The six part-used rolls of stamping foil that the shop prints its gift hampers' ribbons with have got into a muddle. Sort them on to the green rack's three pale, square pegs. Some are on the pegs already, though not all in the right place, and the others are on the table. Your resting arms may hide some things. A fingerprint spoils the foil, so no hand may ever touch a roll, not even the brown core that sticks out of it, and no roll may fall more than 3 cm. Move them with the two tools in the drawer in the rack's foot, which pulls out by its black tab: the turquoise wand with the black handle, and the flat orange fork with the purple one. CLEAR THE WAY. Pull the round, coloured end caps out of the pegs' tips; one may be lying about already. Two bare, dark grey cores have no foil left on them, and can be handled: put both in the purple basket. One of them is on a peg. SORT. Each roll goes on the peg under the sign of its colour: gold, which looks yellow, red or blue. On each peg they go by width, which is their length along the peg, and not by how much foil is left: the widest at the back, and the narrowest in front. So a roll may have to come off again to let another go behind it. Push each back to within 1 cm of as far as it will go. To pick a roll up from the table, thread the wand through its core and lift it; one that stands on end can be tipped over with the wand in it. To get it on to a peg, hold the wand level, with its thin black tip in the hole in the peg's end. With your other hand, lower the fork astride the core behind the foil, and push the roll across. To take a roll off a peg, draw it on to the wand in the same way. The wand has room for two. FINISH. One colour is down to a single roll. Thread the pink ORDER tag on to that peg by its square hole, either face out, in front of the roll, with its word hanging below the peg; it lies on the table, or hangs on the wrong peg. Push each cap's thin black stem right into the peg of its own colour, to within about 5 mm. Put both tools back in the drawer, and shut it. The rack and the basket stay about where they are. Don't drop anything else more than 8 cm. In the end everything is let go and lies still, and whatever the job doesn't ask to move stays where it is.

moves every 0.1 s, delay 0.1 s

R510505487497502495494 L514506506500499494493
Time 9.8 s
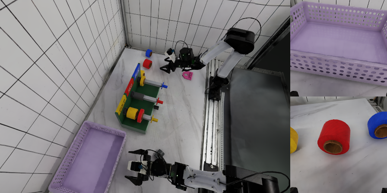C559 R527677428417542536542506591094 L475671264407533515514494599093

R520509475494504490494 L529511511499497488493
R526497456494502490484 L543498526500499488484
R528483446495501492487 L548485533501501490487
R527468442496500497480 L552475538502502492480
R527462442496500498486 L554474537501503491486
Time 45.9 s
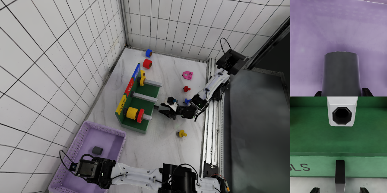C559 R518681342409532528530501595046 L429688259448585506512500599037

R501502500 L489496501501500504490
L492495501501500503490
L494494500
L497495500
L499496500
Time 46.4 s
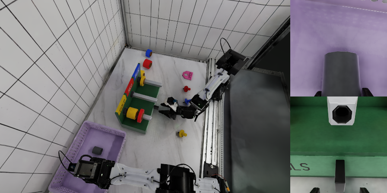C559 R518681342409532528530501595046 L427688259445583507512499599037

hold
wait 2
L500499500500500500525
L500499500500500500525
L501499500500500500523
hold
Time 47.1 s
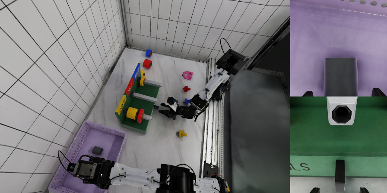C559 R518681342409532528530501595046 L426688259445583507512499599061

hold
hold
R494502501 L504481500
R489502501500499500500 L507463499500500499500
R485503502 L506450499
R481500502 L504439499
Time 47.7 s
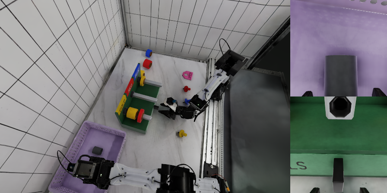C559 R517683343410533529531499595046 L427684259446584507512499599061

R481498500498498502500 L504442500500500502500
R482497499498498502500 L505450499
R487496496498498502500 L507468500
R491495495498497502500 L507479500
R494495494498497502500 L507496500
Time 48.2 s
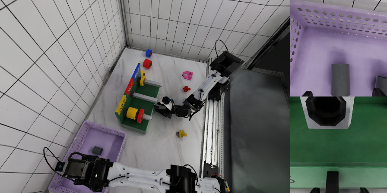C559 R513684345411533530532499595046 L425667259443582507512499599061

R495495494498497502500 L507506500499500497500
R495495495499498502500 L505506500
R495496496 L505506500
R496497496 L504505500
R497497497 L504504500
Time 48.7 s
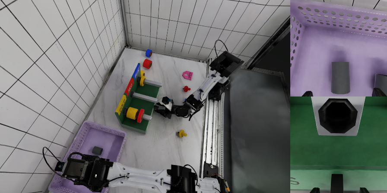C559 R512684344410532528530500595046 L425668259444582507512499599061

R498497498 L504504500
R499498499 L504504500
L503503501
L502499501
L501497501
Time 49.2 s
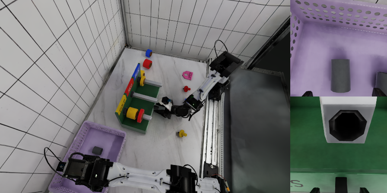C559 R511683344409532528529501596046 L426670259445583507512499599061

L501497501
L500496501
L500495501
L499495501
R500500501500500500460 L499495500
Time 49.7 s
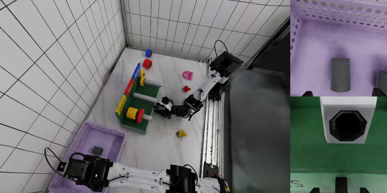C559 R511683344409532528529501596046 L427670259446584507512500599061

R500500501500500500460 L499494500
R500500501500500500474 L499495500
R500500499499499500489 L499495500
R500500499499499500489 L499497500
R500500499499499500489
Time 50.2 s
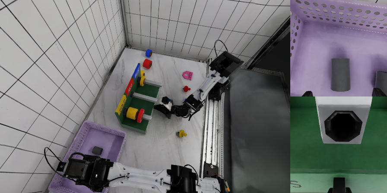C559 R511683344410532529530500595012 L427669259445583507512500599061

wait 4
R518499496499500500490
R535498493499501500490
R546499493
R551499493
R548500494500502500490
R546500496
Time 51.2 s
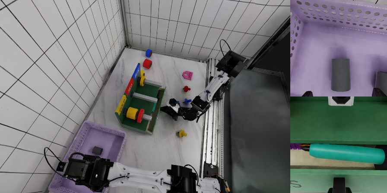C559 R523683341409532528530500595012 L427669259445583507512500599061

R543499495
R540499494500501500490
R531497494
R524495494499500501490
R519495494
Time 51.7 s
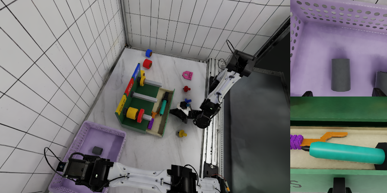C559 R536683336409532528530501595012 L427669259445583507512500599061

R517494493499499501490
R511497496
R505501499500500499490
R503501499
R503501499
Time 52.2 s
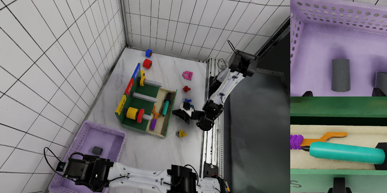C559 R539683335409532528530501595012 L426669259445583507512500599061

R503500499
R503501499
R503501499
R503501499
R503500499
R503501499
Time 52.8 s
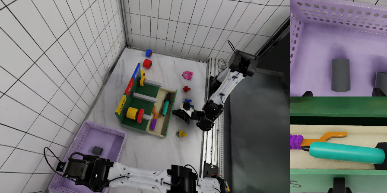C559 R539683335410532528530500595012 L426669259445583507512500599061

R502500499
hold
hold
hold
hold
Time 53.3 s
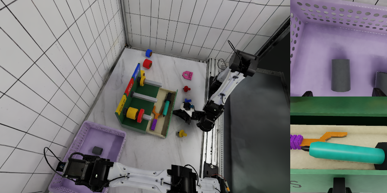C559 R539683335410532528530500595012 L426669259445583507512500599061

R500500500500499500531
R500501500500499500531
R500500500500500500523
R500498502
R500498502
R500498502
